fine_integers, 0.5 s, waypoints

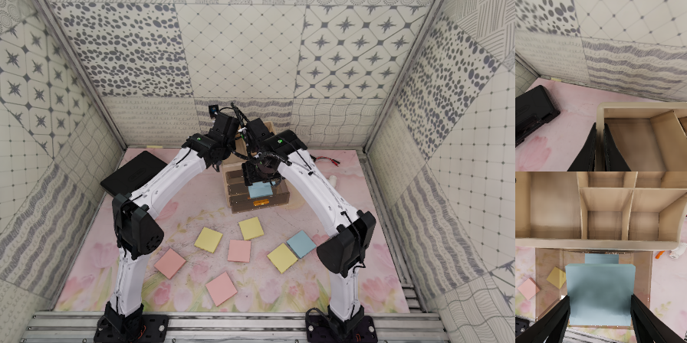R 369 -71 258, 40 10 -91, 23 -97 -1, 73. L 531 80 273, 83 20 -52, 22 -97 -1, 9. Camera -114 -55 872, 64 0 -77, 0 -100 1
36890,-7070,25838,-29987,-3505,-6453,7350,53069,7975,27264,-26206,-2900,-14778,950

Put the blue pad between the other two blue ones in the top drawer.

37540,-6910,20461,-30362,-3325,-5352,3238,52981,7642,27354,-26206,-2795,-14798,348
